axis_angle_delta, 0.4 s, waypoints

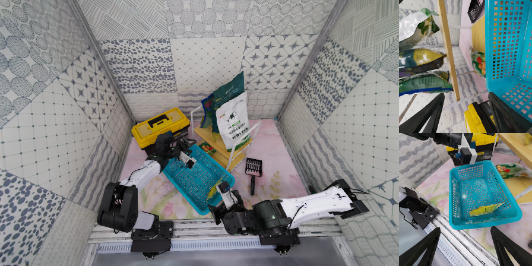R 74 -9 219, 58 53 -62, 57 -81 -15, 87. L 363 103 199, 49 -79 -37, -17 33 -93, 79. Camera -107 66 894, 63 -1 -78, -3 -100 -1

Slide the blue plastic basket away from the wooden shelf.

right position: 2.0 -0.8 -1.4; rotation: 0.04 0.70 -0.72 30.5; gripper: 8.8
left position: -0.2 -0.1 -0.6; rotation: -0.03 1.00 0.06 1.2; gripper: 7.9
